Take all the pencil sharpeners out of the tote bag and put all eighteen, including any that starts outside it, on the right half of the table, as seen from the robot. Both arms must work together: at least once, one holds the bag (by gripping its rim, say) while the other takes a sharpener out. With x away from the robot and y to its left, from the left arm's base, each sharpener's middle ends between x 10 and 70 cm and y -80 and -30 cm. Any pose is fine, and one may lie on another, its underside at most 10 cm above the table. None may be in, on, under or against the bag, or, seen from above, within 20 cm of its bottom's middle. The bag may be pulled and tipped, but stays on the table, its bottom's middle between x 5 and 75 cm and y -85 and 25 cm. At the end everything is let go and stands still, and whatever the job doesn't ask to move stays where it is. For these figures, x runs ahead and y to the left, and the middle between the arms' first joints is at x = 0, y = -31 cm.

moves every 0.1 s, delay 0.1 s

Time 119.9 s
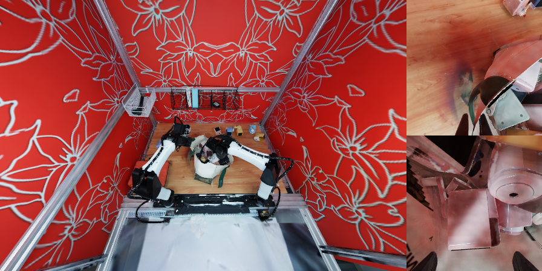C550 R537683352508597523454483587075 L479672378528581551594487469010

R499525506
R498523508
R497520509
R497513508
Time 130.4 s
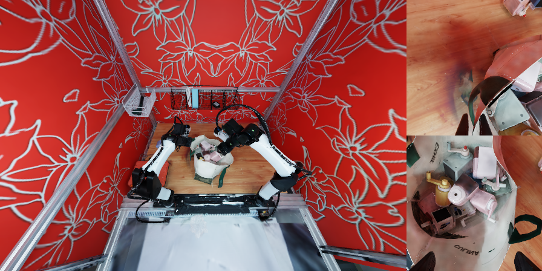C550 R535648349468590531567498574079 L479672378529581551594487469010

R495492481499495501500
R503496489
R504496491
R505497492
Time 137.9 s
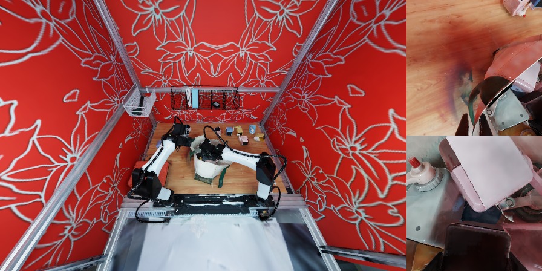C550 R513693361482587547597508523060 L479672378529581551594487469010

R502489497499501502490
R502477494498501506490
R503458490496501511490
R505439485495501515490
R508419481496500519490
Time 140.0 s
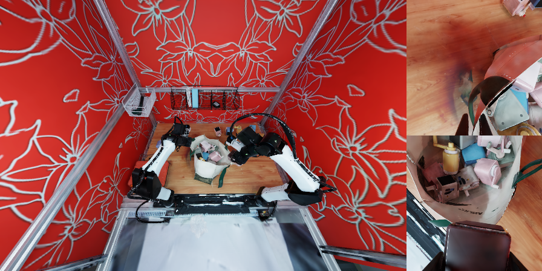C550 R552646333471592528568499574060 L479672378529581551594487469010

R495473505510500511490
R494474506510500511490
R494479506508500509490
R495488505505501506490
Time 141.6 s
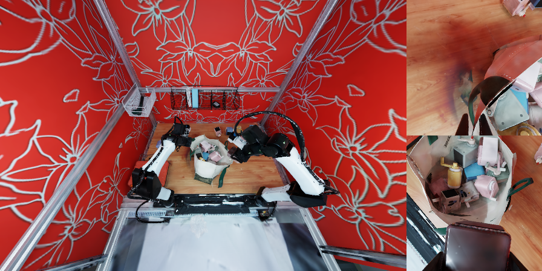C550 R551640334462586535567500574060 L479672378529581551594487469010

R517500546501513500490
R520499559502515501490
R521497569503517502490
R521497573503517502490
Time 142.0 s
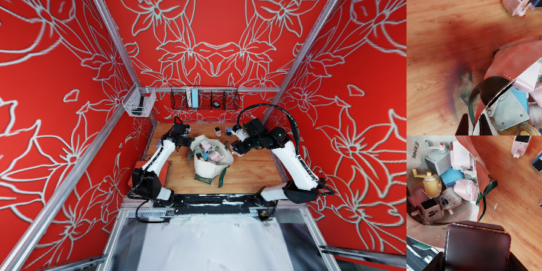C550 R558641349471586541580499560060 L479672378529581551594487469010

R521500574504516502490
R521504573504516502490
R521515570504515502490
R521523569504514502490
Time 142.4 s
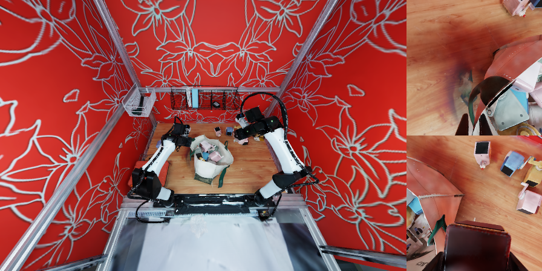C550 R565644373480586547591499541060 L479672378529581551594487469010

R520535565505513502490
R518545562505511501490
R517555558504509501490
R516557558505508501490
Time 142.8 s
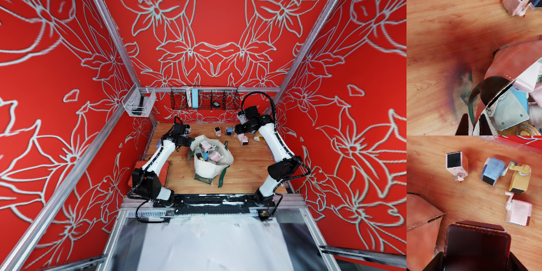C550 R572656391486585550596500528060 L479672378529581551594487469010

R514555555506507501490
R512551551507506501490
R507546543507504501490
R504544537506503501490
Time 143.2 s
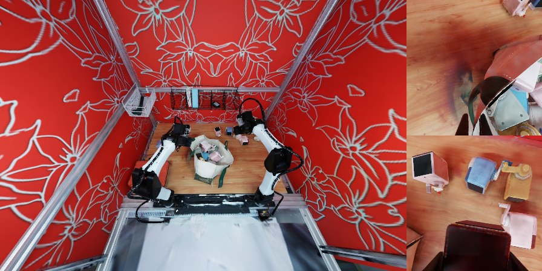C550 R576676406489585552598500521060 L479672378529581551594487469010

R502542529505502500490
R500540524504502500490
R501534518503502500490
R502527514503501500490
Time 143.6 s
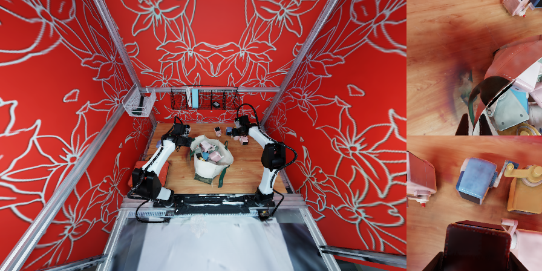C550 R576689413490584554598500519060 L479672378529581551594487469010

R502523511503501500490
R502522509
R503524507
R503526506
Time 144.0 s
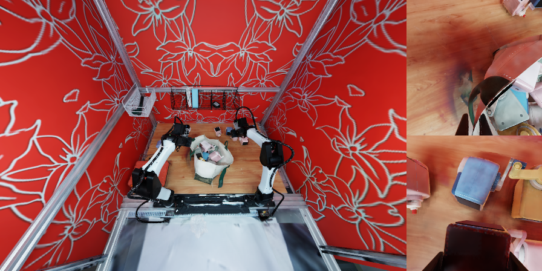C550 R576696416490582556598500518060 L479672378529581551594487469010

R504521504500501499522
R504514503500501499522
R504508502500501500520
R504509499
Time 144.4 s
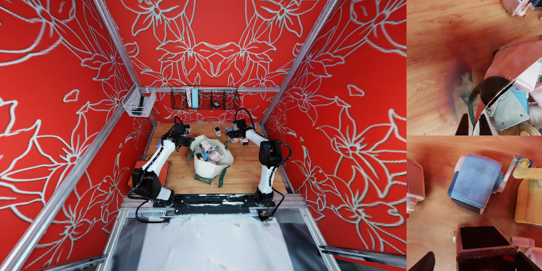C550 R576700418490581557598500518080 L479672378529581551594487469010

R504510497
R503511496
R503499491497500499500
R503486488
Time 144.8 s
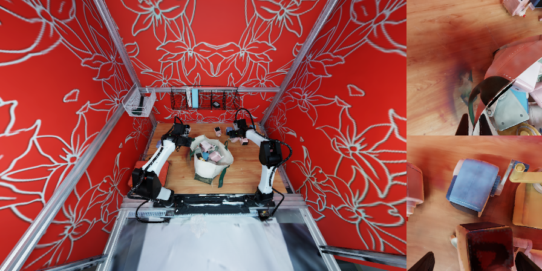C550 R576700419490581558598500518081 L479672378529581551594487469010

R503468483
R504449480
R499424475500498500500
R495407472502497500500
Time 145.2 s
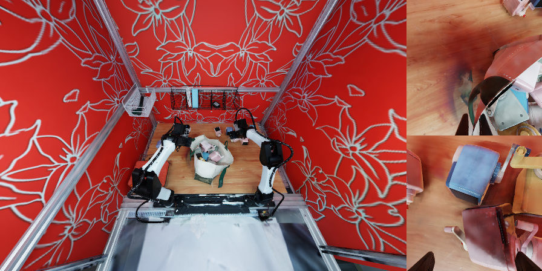C550 R577697415491584553598500518081 L479672378529581551594487469010

R486409460499494499500
R481421448495492498500
R472437437490489497500
R469447431487487496500
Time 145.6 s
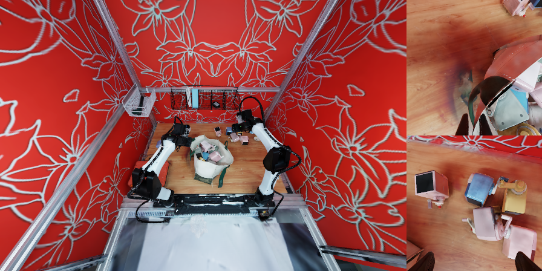C550 R574669408488582557598500521081 L479672378529581551594487469010

R469454426487485496500
R469457422488484496500
R469465417490482496500
R467469415492480496500
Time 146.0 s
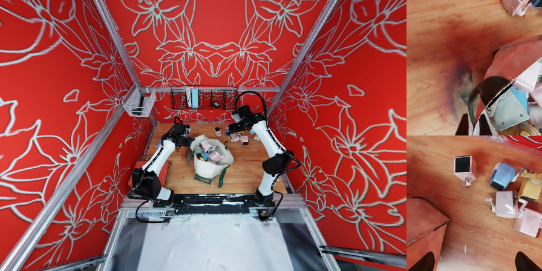C550 R562655392483587547594499534081 L479672378529581551594487469010

R467476413494478497500
R466480415495477497500
R468486418496476497500
R468491422496477497500
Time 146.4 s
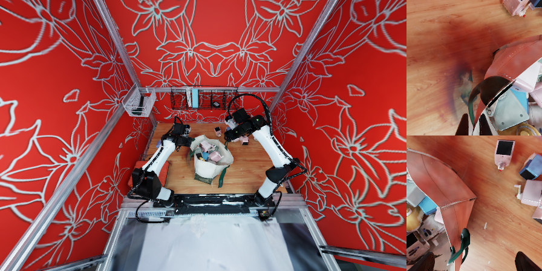C550 R549648369476589540584499554081 L479672378529581551594487469010

R475495432496480497500
R480495442497483498500
R493495462497490498500
R502496477498495499500
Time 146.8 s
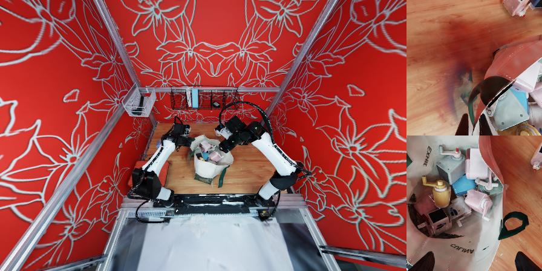C550 R539646351470590532571499571081 L479672378529581551594487469010

R507496486
R507495488
R507496489
R507496489
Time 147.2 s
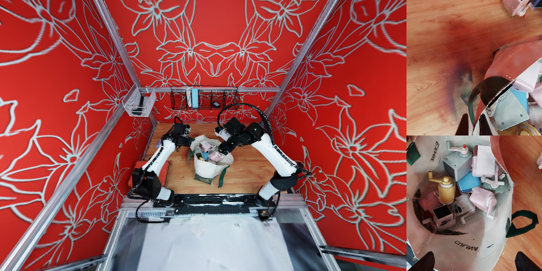C550 R538646349470590531569499572081 L479672378529581551594487469010

R506496490
R504497493
R501500496
R499501498
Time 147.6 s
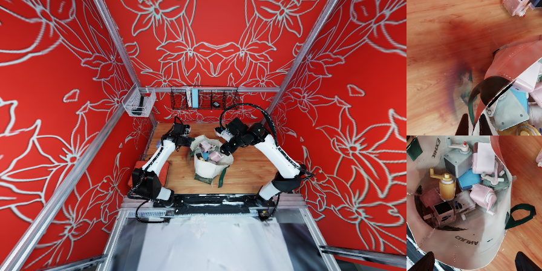C550 R540645347470590531569499572081 L479672378529581551594487469010

R498501499
R498501500
R498501500
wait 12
R493510502498500500495
R487520503496501500495
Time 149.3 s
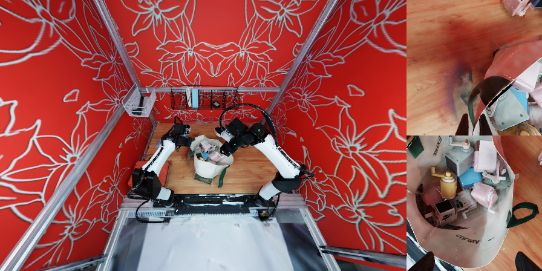C550 R540645346470591529569499573080 L479672378529581551594487469010

R477535505493501501500
R469545507491502502500
R463551510492503504500
R460551511493503505500
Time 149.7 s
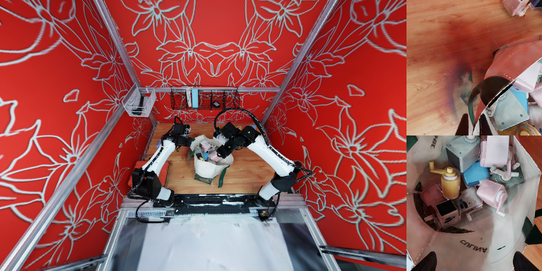C550 R535657347472593522569504572076 L479672378529581551594487469010

R458549510496504507500
R457547511498504508500
R456548509501504508500
R456547509504503507500
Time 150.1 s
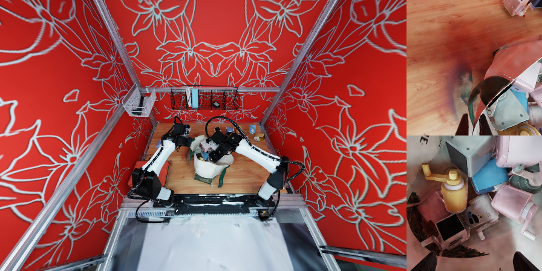C550 R524675347471594516571510570076 L479672378529581551594487469010

R459541508507503506500
R463534509510503505500
R475517511509504504500
R486505513507504503500
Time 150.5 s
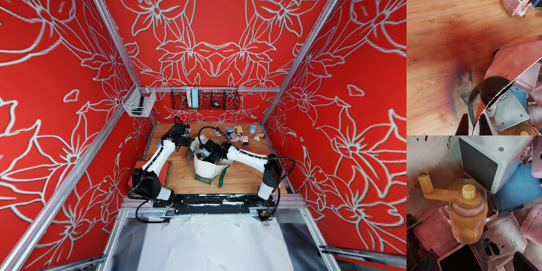C550 R513690346468593518570511570076 L479672378529581551594487469010

R494498513505504502500
R499499511504503501500
R500500509503502500500
R501501507503502499500
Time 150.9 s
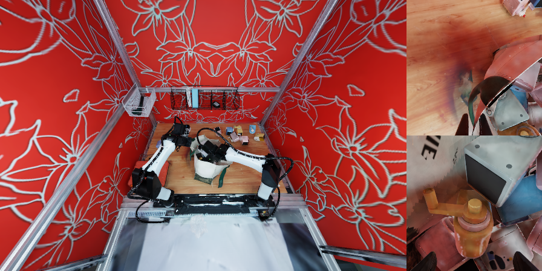C550 R510691347465591522571511570076 L479672378529581551594487469010

R502501506
R502501504
R502501503
R500501501
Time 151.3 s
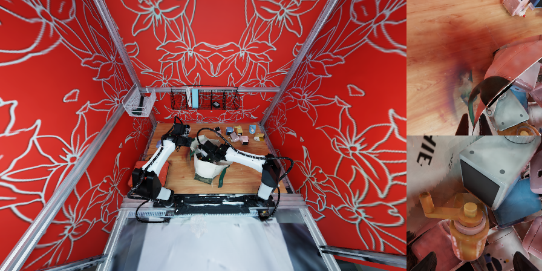C550 R511691348466591524572509569076 L479672378529581551594487469010

hold
hold
hold
hold
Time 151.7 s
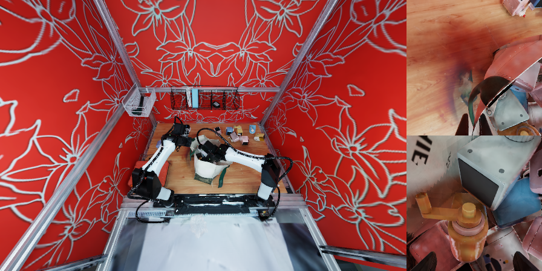C550 R511691348466591524572508569076 L479672378529581551594487469010

hold
R502500500
R505500501499500501500
R503504502
R501508502
R498513502
R496518503
R493525504
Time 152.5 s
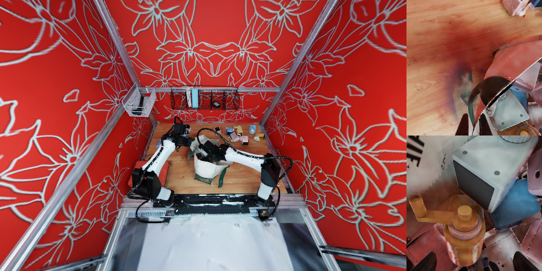C550 R510693350466591525572508568076 L479672378529581551594487469010

R492528505
R491528506
R491525506
R493516504
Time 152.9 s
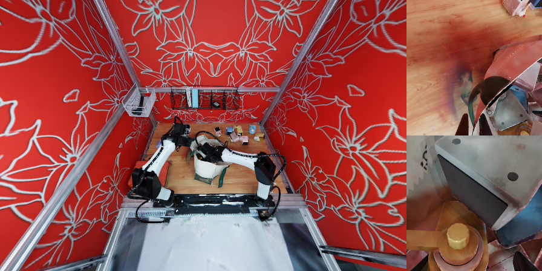C550 R508701351467591524572508568076 L479672378529581551594487469010

R496509502
R498506501
R499506501
R499507500
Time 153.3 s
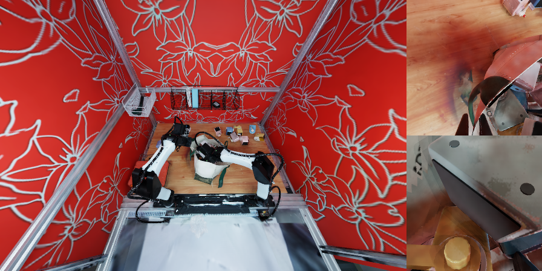C550 R507703352466591524572509569076 L479672378529581551594487469010

R499507500
R499507500
R500506501
R500506501
R500506500499499500460
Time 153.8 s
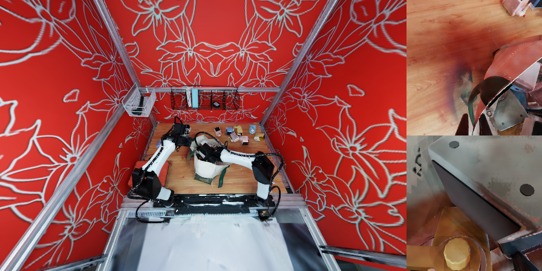C550 R507703352466591524572509568076 L479672378529581551594487469010

R500506500499499500460
R502507500499499499460
R503508501499501498460
R503508501499501498460
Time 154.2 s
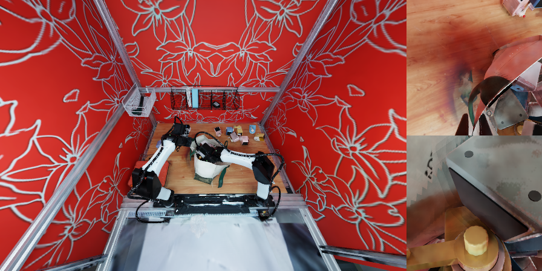C550 R506702352464590524571510570051 L479672378529581551594487469010

R503508501499501498460
R509497498499500499490
R514486497498498499490
R522474494497497499490
R529462492497496499490
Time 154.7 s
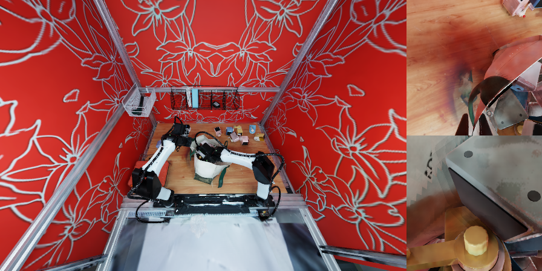C550 R506702352463590523571511570051 L479672378529581551594487469010

R540445490497496499490
R548432488498496500490
R552424486500496501490
R552420484501496502490
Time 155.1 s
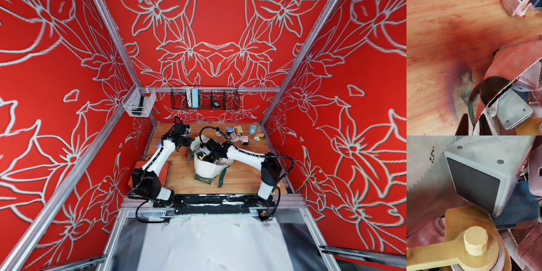C550 R516692351463591518569514571051 L479672378529581551594487469010

R549420480504496502490
R546421475506496503490
R547424468507496501490
R549426466508497500490
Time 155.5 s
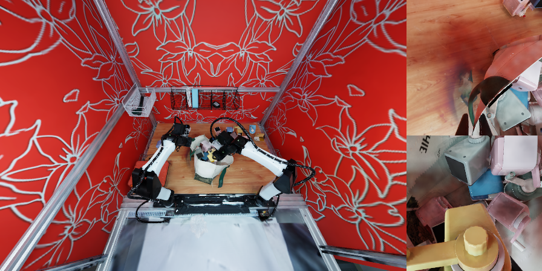C550 R530671349462590522569512571051 L479672378529581551594487469010

R551428466510498499490
R554432466510499498490
R551442468510499498490
R546450470509500497490
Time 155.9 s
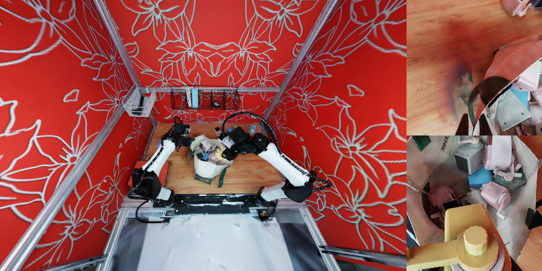C550 R541651341461587529568506573051 L479672378529581551594487469010

R534468477506499497490
R523480484504499498490
R515488489
R511489491
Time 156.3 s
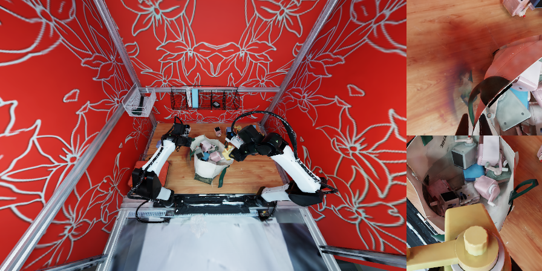C550 R549644337463587533569501573051 L479672378529581551594487469010

R509488492503499501490
R508487492504499502490
R507487493504499502490
R505488495503499502490
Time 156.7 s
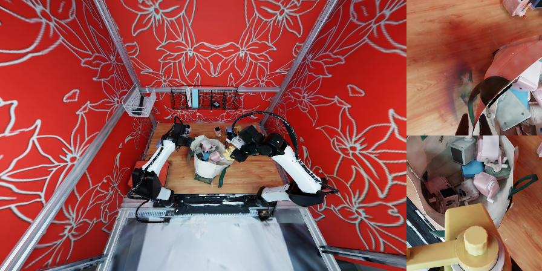C550 R551643336464587533568500573051 L479672378529581551594487469010

R502493498
hold
R498503500
R498503501
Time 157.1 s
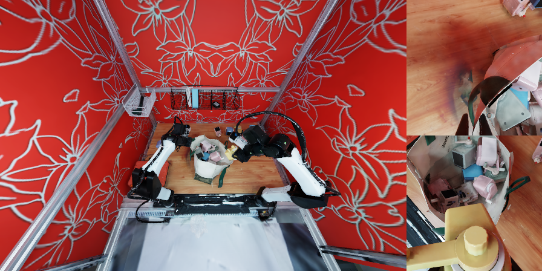C550 R552640334462585536568500573051 L479672378529581551594487469010

R498503501
R499503502
R499503501
R499502501
R499502500
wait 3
R500501514501503501490
R500501527501505501490
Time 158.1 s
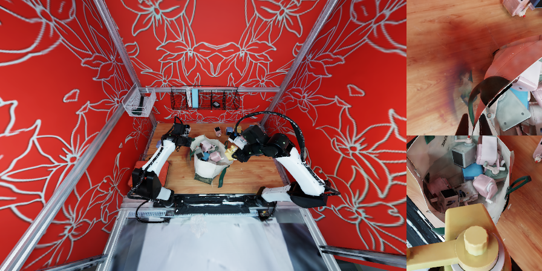C550 R552641335463586535568500573051 L479672378529581551594487469010

R500501550503509502490
R497498566505511504490
R495492577507512506490
R494487581510512508490
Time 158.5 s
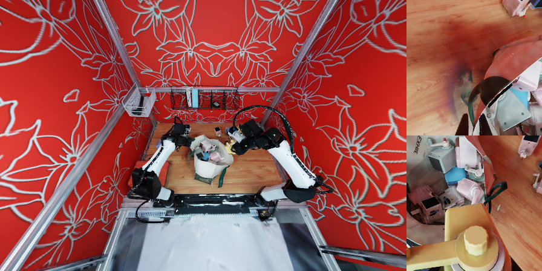C550 R554644346469587537575499566051 L479672378529581551594487469010

R494486583510512508490
R495488582510513507490
R496496582508513506490
R497506580506513505490
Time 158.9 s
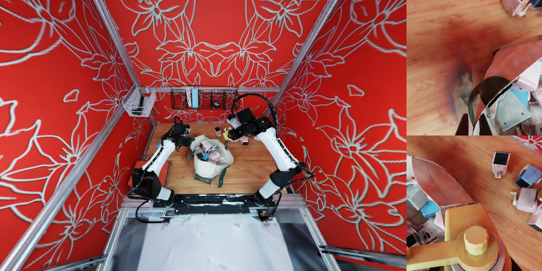C550 R553645375473584547585498552051 L479672378529581551594487469010

R500523572502512503490
R500536565499511501490
R501548553496509499490
R500554547494507498490
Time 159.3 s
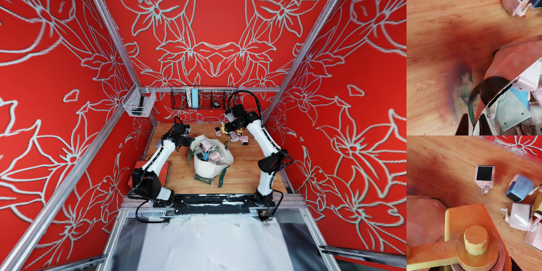C550 R552657397478586547590499543051 L479672378529581551594487469010

R501552539494506498490
R501548535496506499490
R500543529497505499490
R499540526499504500490
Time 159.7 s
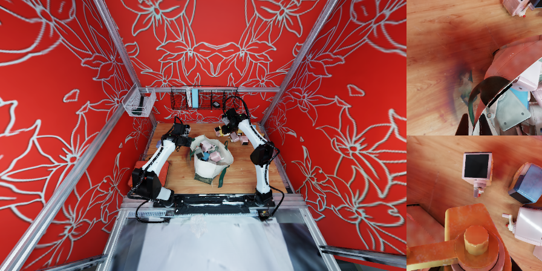C550 R552678407484591538592500539051 L479672378529581551594487469010

R499538522499504500490
R499537519500504500490
R500532515500503500490
R501528512500503500490
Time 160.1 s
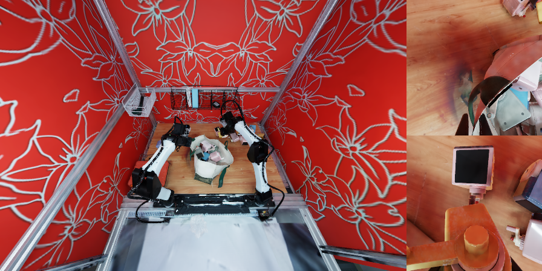C550 R551689412486592536592500538051 L479672378529581551594487469010

R502524511501503501490
R502523510501503501490
R503524510
R502524510
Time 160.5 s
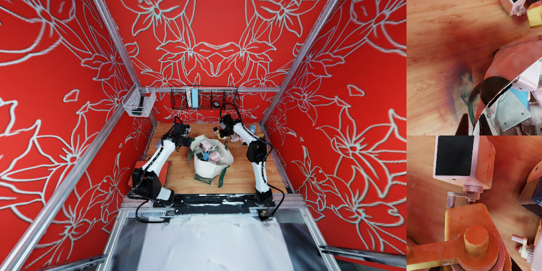C550 R551697414486593535593500538051 L479672378529581551594487469010

R502518509501503500522
R502512506500502500522
R502506505500502500519
R503506502
